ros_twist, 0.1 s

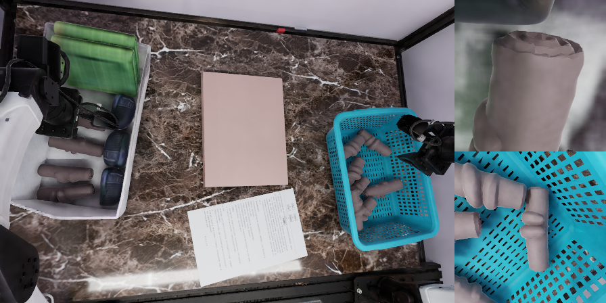R 382 -397 148, 20 2 -98, 79 -60 15, 65. L 453 423 27, 5 5 -100, -99 11 -5, 41. Camera 289 202 702, 13 -22 -97, -2 -98 22

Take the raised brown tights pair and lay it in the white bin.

right_twist: {linear: {x: -0.001, y: 0.002, z: -0.006}, angular: {x: 0.00, y: 0.02, z: 0.01}}
right_gripper: {position: 0.066}
left_twist: {linear: {x: 0.000, y: 0.000, z: 0.000}, angular: {x: 0.00, y: 0.00, z: 0.00}}
left_gripper: {position: 0.000}
